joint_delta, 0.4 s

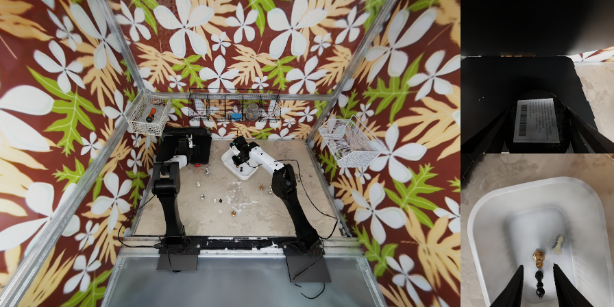R joints 32 143 132 -56 0 -2, 485 9 64, 32 21 -92, 56 -83 0, 46. L joints 3 121 80 8 2 2, 579 326 95, 83 0 -56, -1 -100 -1, 82. Camera -116 66 895, 63 -1 -78, 0 -100 1

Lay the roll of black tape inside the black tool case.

R514382394499483467501 L497611604481492488458
